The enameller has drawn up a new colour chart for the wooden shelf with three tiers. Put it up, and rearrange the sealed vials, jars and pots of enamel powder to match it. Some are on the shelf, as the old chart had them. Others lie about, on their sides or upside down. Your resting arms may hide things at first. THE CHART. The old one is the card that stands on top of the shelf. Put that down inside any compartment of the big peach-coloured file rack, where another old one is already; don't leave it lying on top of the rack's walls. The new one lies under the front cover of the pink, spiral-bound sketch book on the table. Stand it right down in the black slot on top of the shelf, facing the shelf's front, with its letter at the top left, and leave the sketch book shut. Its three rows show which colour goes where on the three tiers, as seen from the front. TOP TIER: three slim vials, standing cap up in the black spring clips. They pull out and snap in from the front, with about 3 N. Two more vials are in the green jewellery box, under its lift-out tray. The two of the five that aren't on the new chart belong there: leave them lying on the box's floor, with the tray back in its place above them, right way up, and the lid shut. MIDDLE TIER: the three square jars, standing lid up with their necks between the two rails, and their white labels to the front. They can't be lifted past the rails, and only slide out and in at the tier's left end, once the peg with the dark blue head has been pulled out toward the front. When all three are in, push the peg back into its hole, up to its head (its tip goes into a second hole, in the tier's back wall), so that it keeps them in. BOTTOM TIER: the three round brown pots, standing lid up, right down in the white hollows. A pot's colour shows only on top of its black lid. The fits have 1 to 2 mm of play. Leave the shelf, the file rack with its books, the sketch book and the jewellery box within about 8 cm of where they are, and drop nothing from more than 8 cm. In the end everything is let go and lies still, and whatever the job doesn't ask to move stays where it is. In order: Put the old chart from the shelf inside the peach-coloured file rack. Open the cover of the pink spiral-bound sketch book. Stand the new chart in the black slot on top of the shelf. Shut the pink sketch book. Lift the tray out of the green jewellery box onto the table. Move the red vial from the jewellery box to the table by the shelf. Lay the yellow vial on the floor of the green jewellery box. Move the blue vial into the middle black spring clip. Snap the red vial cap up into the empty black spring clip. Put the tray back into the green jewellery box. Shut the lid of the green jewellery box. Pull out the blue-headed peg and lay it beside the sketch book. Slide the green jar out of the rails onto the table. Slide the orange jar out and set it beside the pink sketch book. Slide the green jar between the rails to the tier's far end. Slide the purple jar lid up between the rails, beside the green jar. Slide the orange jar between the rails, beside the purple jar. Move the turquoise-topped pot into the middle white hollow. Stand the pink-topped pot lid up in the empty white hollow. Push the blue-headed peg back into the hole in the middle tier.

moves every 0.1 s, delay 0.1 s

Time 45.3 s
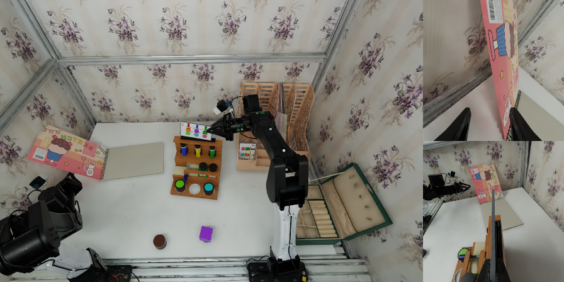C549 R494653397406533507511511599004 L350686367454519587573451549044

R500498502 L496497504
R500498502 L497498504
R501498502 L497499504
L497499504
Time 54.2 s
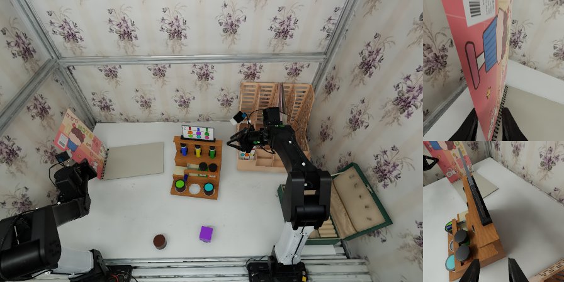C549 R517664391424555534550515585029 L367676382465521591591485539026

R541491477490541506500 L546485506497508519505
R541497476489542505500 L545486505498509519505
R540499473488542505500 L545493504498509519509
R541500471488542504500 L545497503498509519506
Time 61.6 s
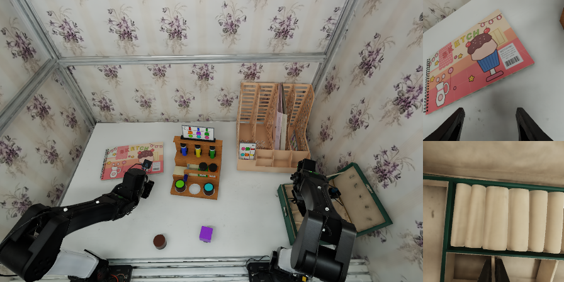C549 R592701334535594499513494401002 L425699374492560579590539480059

R496467493
R492467498502501498498
R488467505504499498498
R491474505504499498498
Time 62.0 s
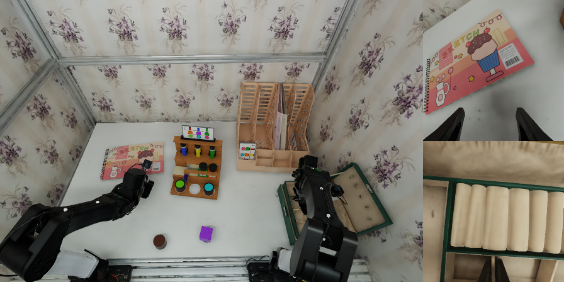C549 R590694334535594499512495401002 L425699374492560579590539480059

R497481502503500498498
R501486499
R501488500
R501488500
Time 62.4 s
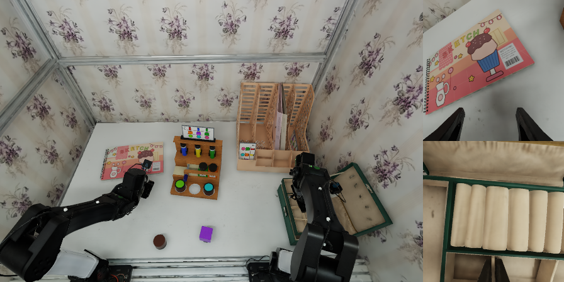C549 R589691335535593501513496401002 L425699374492560579590539480059

R502488501
R502489501
R502492501
R501496500
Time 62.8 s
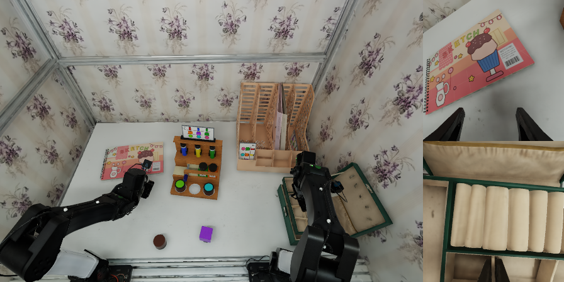C549 R589689335536593503512498401002 L425699374492560579590539480059

hold
hold
hold
hold
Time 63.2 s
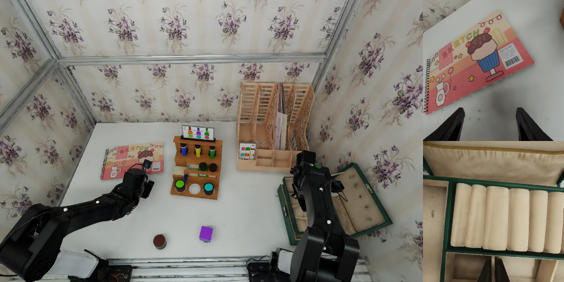C549 R589688335537593502513497401002 L425699374492560579590539480059

R481500503499506500498
R462501504499512501498
R443502512498510502498
R435505514496509503498
R433505516495507502498
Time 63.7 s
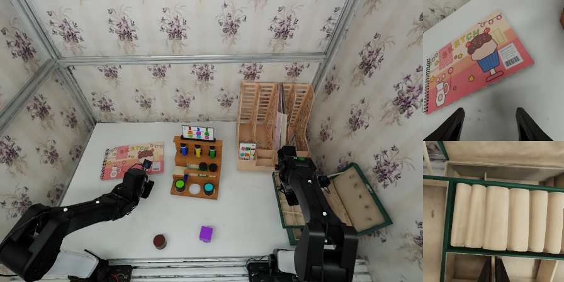C549 R576687340537593503512499401002 L425699374492560579590539480059

R433505518495506502498
R431510525498504504498
R429515531500502505498
R447536523500501505498
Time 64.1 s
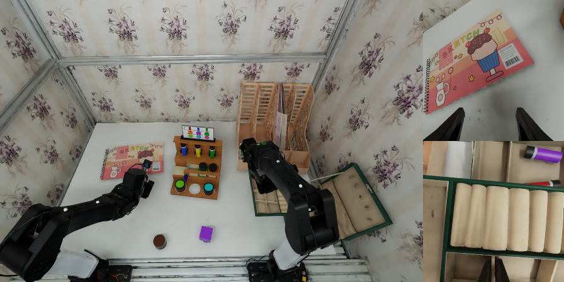C549 R553687352536593505514500401002 L425699374492560579590539480060

R466554513499501504498
R488559498496502502498
R497556493494502501498
R500546491494502501498
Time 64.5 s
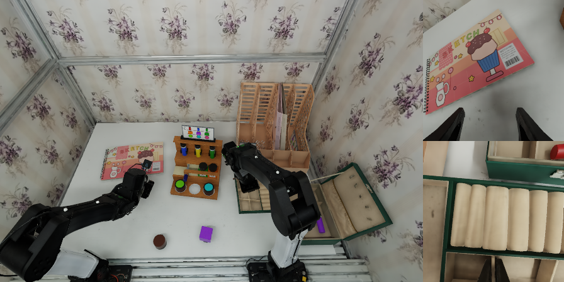C549 R542701357536593506515500401002 L425699374492560579590539480060

R500539491495501501498
R502531487493501501498
R504527484492501500498
R503521485492501500498
